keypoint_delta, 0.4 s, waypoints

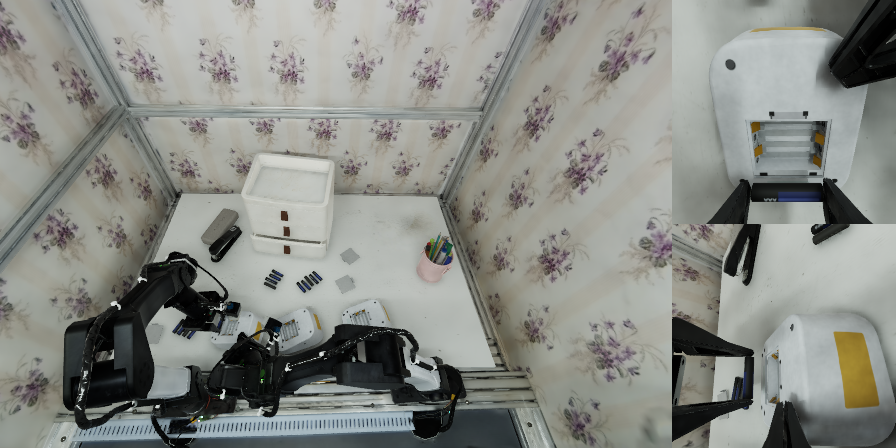R -230 817 270, -44 47 77, 63 77 -11, 0. L -305 823 314, 34 94 -4, -12 0 -99, 44. Camera 882, 3 77 64, 100 -3 0

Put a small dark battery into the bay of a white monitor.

R500500500500500500500500500 L505514495502501513499501491
